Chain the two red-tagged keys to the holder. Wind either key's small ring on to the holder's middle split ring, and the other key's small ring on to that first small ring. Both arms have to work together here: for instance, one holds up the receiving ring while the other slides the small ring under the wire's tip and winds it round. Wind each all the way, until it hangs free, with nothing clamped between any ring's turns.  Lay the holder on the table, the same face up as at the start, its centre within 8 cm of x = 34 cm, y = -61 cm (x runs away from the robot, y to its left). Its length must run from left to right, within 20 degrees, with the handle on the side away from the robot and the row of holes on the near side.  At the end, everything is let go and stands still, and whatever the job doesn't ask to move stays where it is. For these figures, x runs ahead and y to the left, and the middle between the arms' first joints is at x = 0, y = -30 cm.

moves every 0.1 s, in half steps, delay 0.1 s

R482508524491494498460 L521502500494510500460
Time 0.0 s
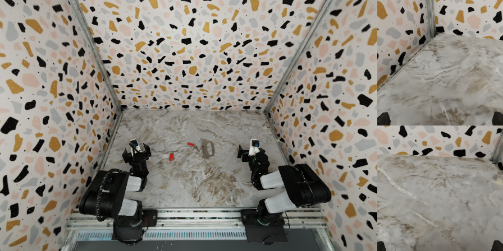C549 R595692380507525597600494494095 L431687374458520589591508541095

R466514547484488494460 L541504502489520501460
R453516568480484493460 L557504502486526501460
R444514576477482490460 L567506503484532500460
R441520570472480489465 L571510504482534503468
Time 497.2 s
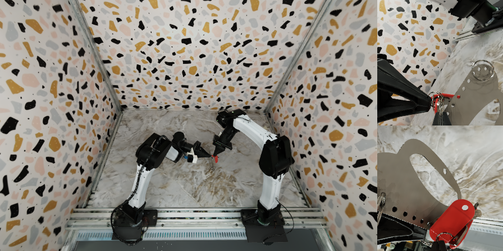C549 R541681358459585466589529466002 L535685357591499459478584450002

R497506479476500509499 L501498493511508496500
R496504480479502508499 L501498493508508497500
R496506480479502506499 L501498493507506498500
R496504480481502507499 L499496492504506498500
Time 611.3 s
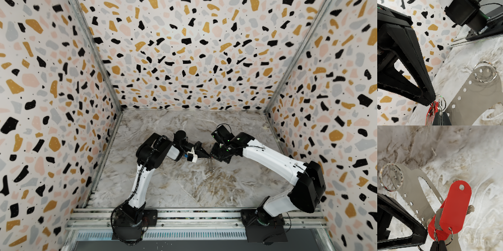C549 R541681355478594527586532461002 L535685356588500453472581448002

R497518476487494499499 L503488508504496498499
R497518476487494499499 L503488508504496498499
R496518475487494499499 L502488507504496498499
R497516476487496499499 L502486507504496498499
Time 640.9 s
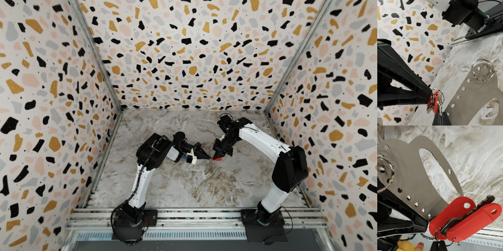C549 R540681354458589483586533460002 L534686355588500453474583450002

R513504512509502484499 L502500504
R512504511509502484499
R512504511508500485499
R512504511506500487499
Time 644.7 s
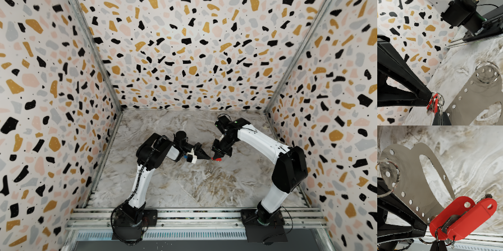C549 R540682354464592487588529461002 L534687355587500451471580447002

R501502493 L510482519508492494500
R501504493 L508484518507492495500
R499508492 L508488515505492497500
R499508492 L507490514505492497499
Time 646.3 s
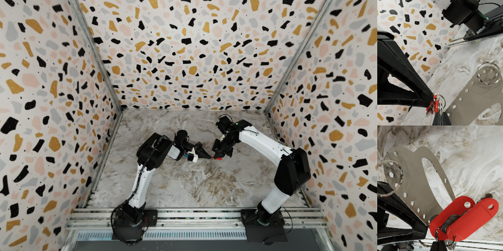C549 R541683356465593493587530461002 L536687356588500452470579446002

R492508479490496502499 L505474510511496494499
R491508476489496501499 L503476508508496494500
R491508476487496502499 L503476508508496494499
R491510476487496502499 L502478507508496494499
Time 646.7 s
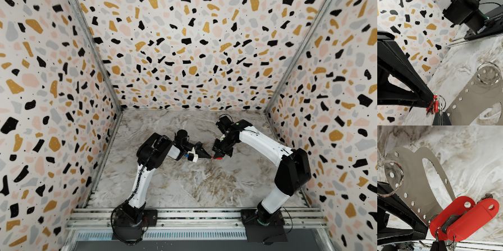C549 R541682356465593494587531461002 L536686356588500452471580447002

R491512476486496501499 L502482507507496495499
R491516476486496501499 L502484507507496495499
R491516476484496500499 L502488507507496495499
R491518476484496500499 L502488507507496495499
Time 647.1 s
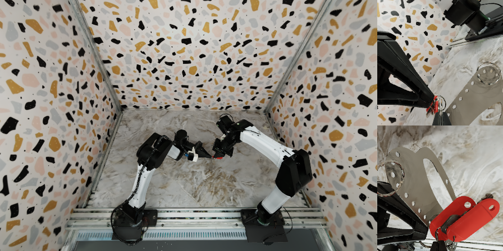C549 R541681356464593495587531462002 L536685357588500452471580447002

R491518476484496500499 L502488507507496495499
R491520474484496500499 L503488508507496495499
R488524471484496500499 L504486511507496495500
R488526468484496500499 L504484514505496497499
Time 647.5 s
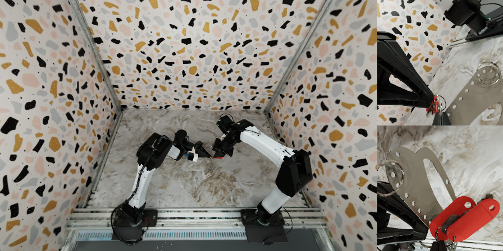C549 R541681356464593495587532462002 L536685357588500452471580447002

R489528467484496500499 L505484515505498497499
R488530465483496498499 L505486515505498497499
R488532465482494500499 L504486514505496497499
R486534464479494500499 L504490511504496498499
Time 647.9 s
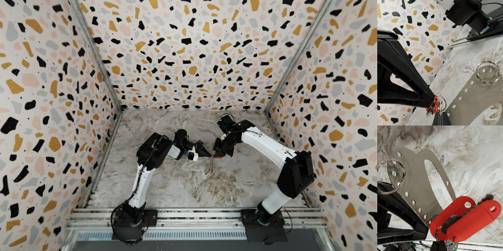C549 R541680356464593498586533462002 L536684357588500452472580448002

R486534461477494499499 L504490511
R486532461477494499499 L504488511505498497499
R486530461477494499499 L502488510505498497499
R486530461477494499499 L502486510505498497500
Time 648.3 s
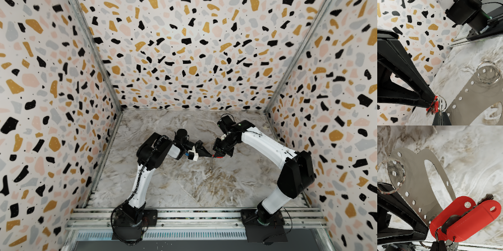C549 R541681357464593499586533462002 L536684357588500452471580448002

R486530461477494499499 L503486508505498497500
R486532458476494500499 L504484511505498497500
R486534456476492500499 L504482514505498497500
R484536451477492499499 L504480517505498497500
R483538450476492500499 L504478520505498497500
R484538449476492500499 L504480517505498497499
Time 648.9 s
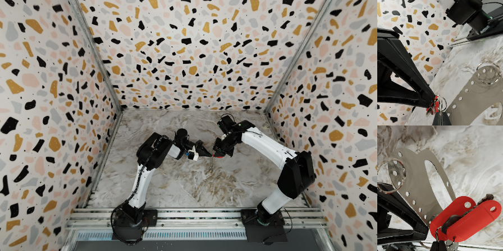C549 R541681357464593501586534462002 L536684358588500452471580447002

R484540449473492500499 L502480515505496497500
R484540446472492499499 L504482514507496495500
R484540446470492498499 L504482514507496495500
R484540446470492498499 L504480514508496497500
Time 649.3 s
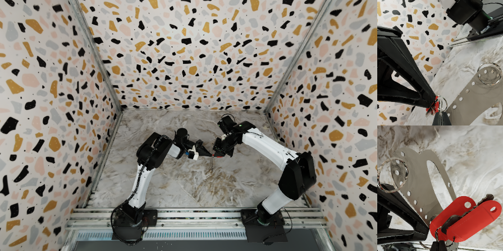C549 R541681357464593502586535462002 L536684358588500452471579446002

R484540446470492498499 L504482514510496495500
R485538444469492499499 L504482514510496495500
R485538444469490499499 L504480511508496497500
R485538444469490499499 L504480511507496495500
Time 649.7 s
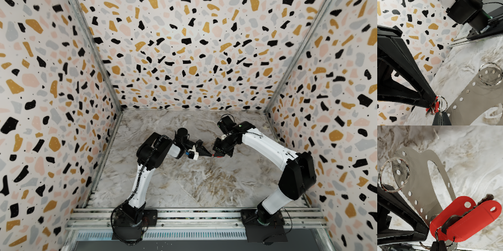C549 R541681358464593503586534462002 L536684358588500452471579447002

R484536443467490501499 L504478511507496495500
R484538440467492501499 L502476513507496495500
R484540440467492501499 L502474515508496494500
R483542437467490501499 L504472517511498494500
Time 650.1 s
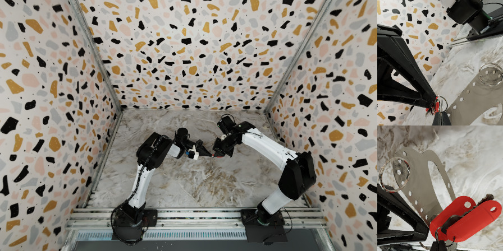C549 R541681358464593503586534462002 L536684358588500452470578446002

R483546434467490501499 L504470520511498494500
R483546434467490501499 L505472518512498492500
R485548433466490499499 L505472518512498492500
R485548433464490498499 L507474517512496492500
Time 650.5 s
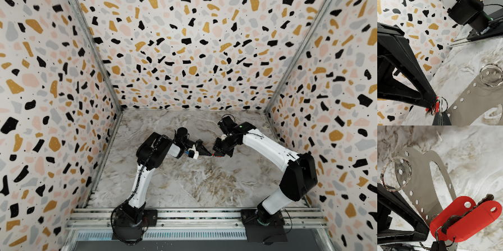C549 R541681358463593505585536462002 L536684359588500452470578445002

R486548431463490497499 L507474517515496492500
R486550431463490497499 L507476517515496492500
R486550431463490497499 L507476517515496492500
R486550431463490497499 L505476515515496492500
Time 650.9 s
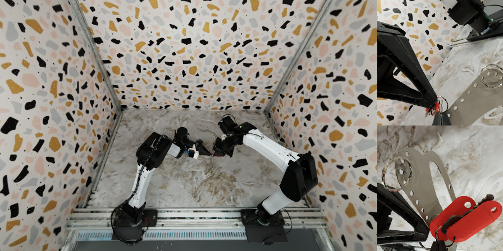C549 R541681358463593506585536463002 L536684359588500452469577444002

R486548431463490497499 L505474515515496492500
R484546430462490498499 L505472515515496492500
R484546430462490498499 L505472515512496492500
R484546430462490498499 L505472515512496492500
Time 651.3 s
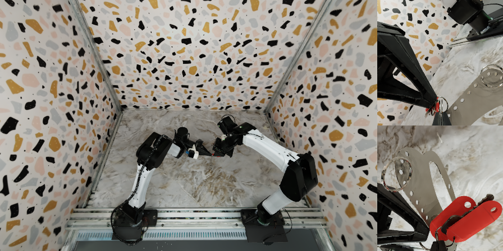C549 R541681358463593506585536463002 L536684359588500452470578445002

R484548427462490498499 L507470517512496492500
R484550424462490498499 L507468519512496492500
R484552422462490498499 L507466522515496492500
R484554419462488498499 L507464525516496490500
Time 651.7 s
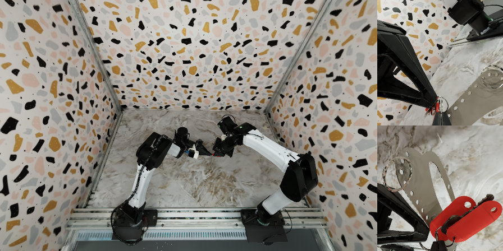C549 R541681358463593507585537462002 L536684359588500452469577444002

R485554420460488497499 L506466524516496490500
R484554419457488497499 L507466522516496490500
R485556417456488496499 L507468522516496490500
R486556416456486496499 L508468521516496490500
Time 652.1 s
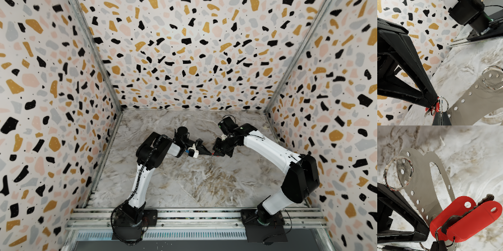C549 R541681359463592509585538463002 L536684360587500452469577444002

R486556416456486496499 L508468521516496490499
R486558416456486496499 L508468521516496490500
R486558416456486496499 L510470519516496490500
R486558416454486494499 L510470519516496490500
R486558416443482501499 L510470519516496490500
R488560417431478506499 L510470519516496490500
R488560417420474512499 L508470518516496490499
R486558416413472517499 L510470516516496490500
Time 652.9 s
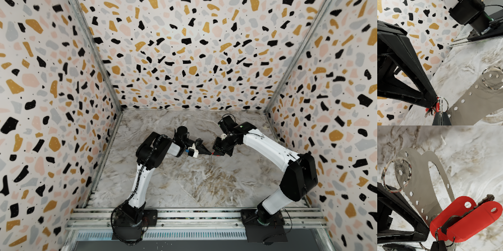C549 R541680360461592505585538463002 L536683360588500452469576444002

R488558412413470517499 L511470515518496489499
R490558409414470515499 L512468513521496489499
R491556407425476509499 L513466512522498487500
R490552409438480504499 L513462512526498486500
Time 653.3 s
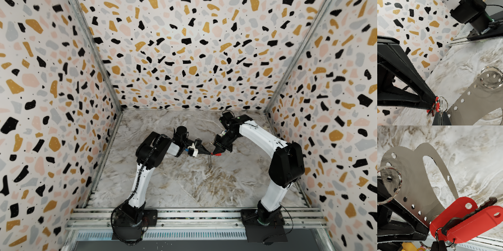C549 R540682361452586483584539462002 L535685361588500453467573440002

R492548410449482497499 L513458512527496484500
R492548413451484494499 L515456516530494484500
R494550417453486493499 L515456519529492483499
R492550418453486493499 L515456522529492483499
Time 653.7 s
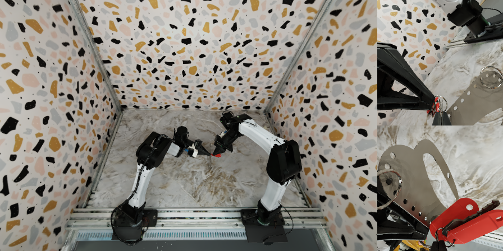C549 R540682360450584478584540463002 L535685360587500450466572440002

R492550418453488493499 L515456522527492484500
R492550418454488491499 L514458520527492484499
R492552418454488491499 L514460520527492484499
R492552418454488491499 L514460520527492484499
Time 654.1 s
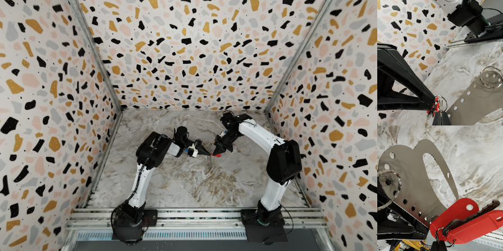C549 R540682360450584478584541463002 L535685360587500450466573440002

R491550417468494485499 L514460520527492484500
R492548415482498478499 L515460522527492484499
R492546415494504473499 L514460520527492484499
R489546418501506469499 L514460523527492484499
R487546424504508469499 L512462526526490486499
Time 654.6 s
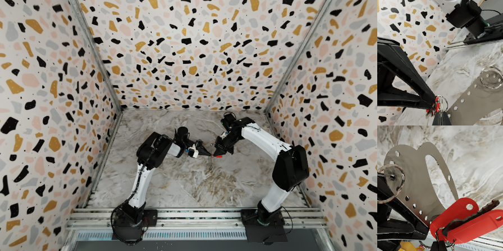C549 R541681358453588490584540464002 L536684359586500449466574442002

R487546424502510470499 L510462528523490486499
R487548421500510473499 L510464528522490487499
R488548420500512476499 L510464528521490489499
R489550418500510476499 L510466525518490489499
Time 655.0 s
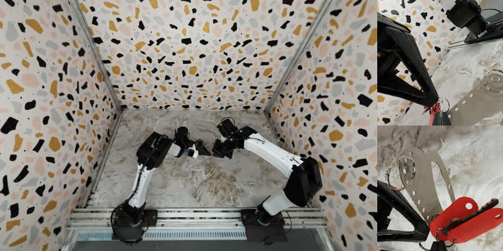C549 R541681358466593517586538465002 L536684359586500449467576444002

R488550417499510477499 L510468525516490490499
R488552417485504484499 L509470524512490492499
R489554418471496490499 L507472525511490494499
R487554419460490497499 L506474524510490495499
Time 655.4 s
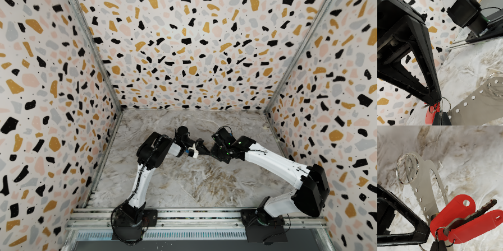C549 R541680357479590539586536463002 L536683359586500449469579447002

R487556419456486498499 L506476524508490494499
R486558416456486498499 L504478522507490495499
R486558416456484498499 L504476522505490497499
R486558416456484498499 L504478522505490497499
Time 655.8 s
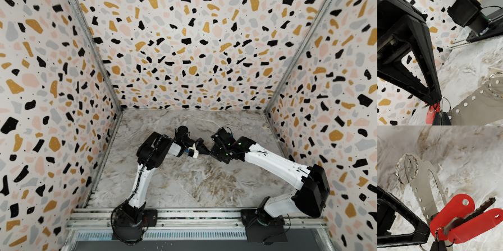C549 R541680357480589540585537462002 L536683359586500449470580449002

R486558416456482498499 L504478522505490497499
R486558416456482498499 L504478522505490497499
R486558416456482498499 L504478522505490497499
R486558416456482498499 L506478521504490498499
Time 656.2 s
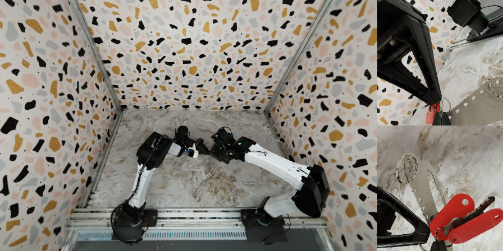C549 R541680357480589541585537461002 L537683360586500449470581449002

R486558416456482498499 L504478522503490497499
R485558414456482498499 L504476520503490497499
R485558414456482498499 L504476520503490497499
R487554421456482498499 L502480515503490497499
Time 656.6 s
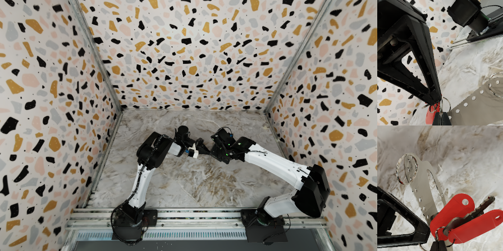C549 R541680358480589541585537461002 L537683360586500449470581449002

R488552426453482499499 L502486510504490498499
R487550430453482499499 L500494506504490498499
R489548434453482499499 L500498500503490497499
R491544438455482500499 L498502496501490499499
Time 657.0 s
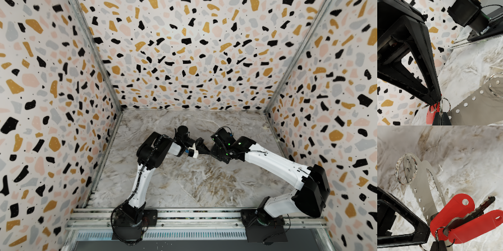C549 R541679358480589541585536461002 L537682360586500449471582451002

R491540444455482500499 L497506492500490500499
R491536447457482500499 L496510486496492502499
R494532452460484500499 L495512482496494502499
R494532452465486501499 L495512482
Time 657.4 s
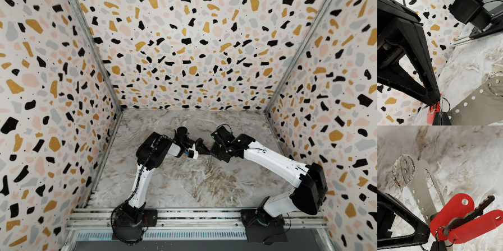C549 R541679358480591536585534461002 L536682360588500452473583451002

R495528458466488499499 L493516481
R496524462469488499499 L493518478493498505499
R496524465469488499499 L493520478493500505499
R498522469472490499499 L491522474492500506499
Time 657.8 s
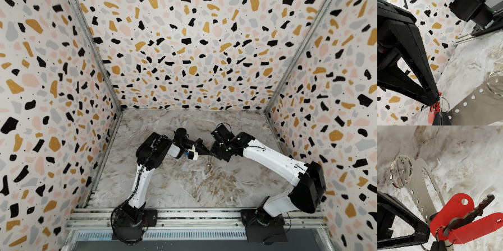C549 R540679357479592533586533461002 L536682359589500454476585452002

R500520473473490500499 L491528471490502505499
R500520473474490499499 L490530469489504506499
R498520475476492500499 L491528471488506508499
R498522475479492500499 L490530472488508508499
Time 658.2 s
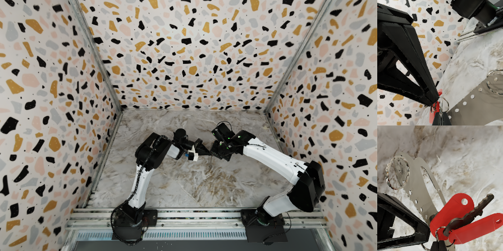C549 R541678357478593530586533462002 L536682359590499457478586453002

R498524475480492498499 L490530472486508509499
R498524475480492498499 L490530472486508509499
R498524475480494498499 L490532472486508509499
R499522477480494498499 L490530475486508509499
